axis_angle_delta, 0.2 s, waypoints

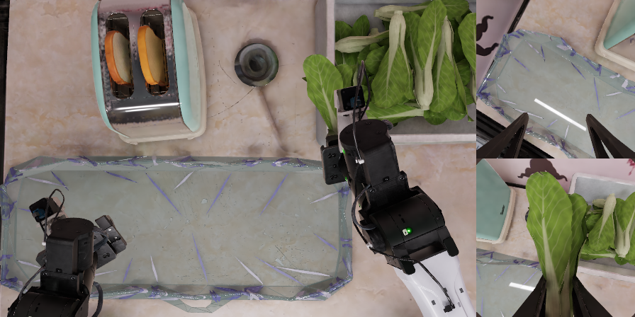R 437 -138 219, 55 11 -83, 21 -98 0, 30. L 261 309 145, 34 21 -92, 51 -86 -1, 88. Camera 366 10 953, 4 3 -100, 0 -100 -3

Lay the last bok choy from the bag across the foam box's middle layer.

right position: 6.8 -4.0 -1.3; rotation: -0.02 0.20 -0.98 7.1; gripper: 2.5
left position: 0.0 0.0 0.0; rotation: 0.67 -0.38 -0.63 0.8; gripper: 8.9
